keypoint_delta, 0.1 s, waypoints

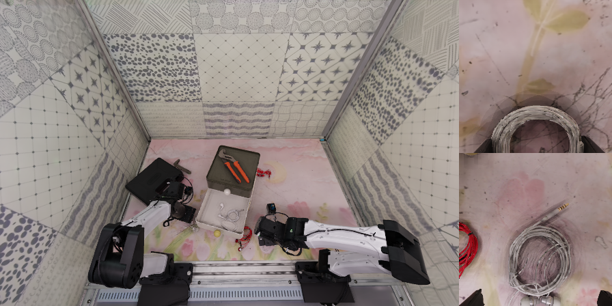R 172 810 234, -5 93 36, 99 0 13, 88. L -210 858 332, 9 97 23, 96 -2 -29, 65. Camera 878, 0 77 64, 100 0 0

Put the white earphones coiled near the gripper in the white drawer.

R500500500495500501504500501 L500473503486499508512498501
